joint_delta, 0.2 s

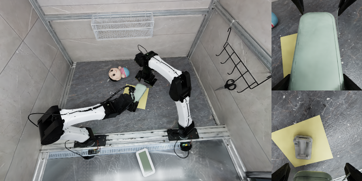R joints 33 121 116 -84 0 68, 345 -87 137, 0 1 -100, -58 -81 -1, 91. L joints -62 74 40 -9 -21 -18, 217 16 132, 63 -45 -63, -57 -82 1, 77. Camera -184 19 871, 54 -3 -84, -7 -100 0

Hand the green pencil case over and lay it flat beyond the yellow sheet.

R495508501496505485501 L566415411495531520458
